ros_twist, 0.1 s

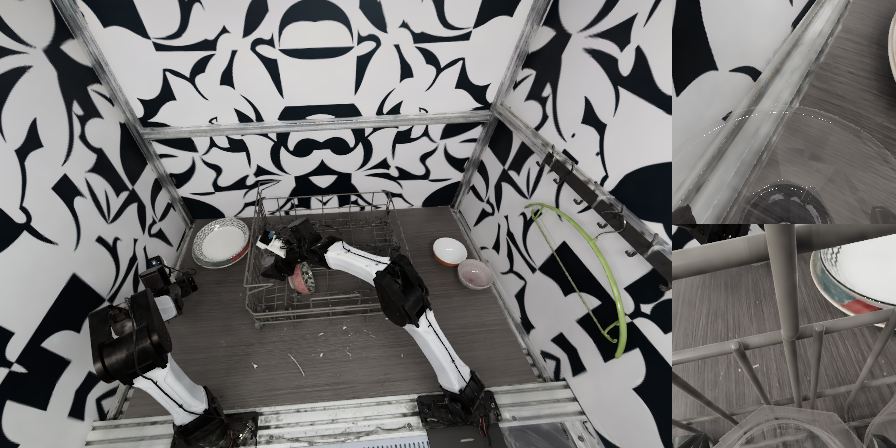R 410 192 125, 11 85 -51, 98 -17 -7, 69. L 406 516 55, 71 37 -60, 46 -89 -1, 79. Camera -125 10 862, 68 -5 -73, -8 -100 -1

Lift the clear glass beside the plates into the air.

right_twist: {linear: {x: 0.000, y: 0.000, z: 0.000}, angular: {x: 0.00, y: 0.00, z: 0.00}}
right_gripper: {position: 0.054}
left_twist: {linear: {x: 0.000, y: 0.000, z: 0.000}, angular: {x: 0.03, y: -0.01, z: 0.02}}
left_gripper: {position: 0.064}
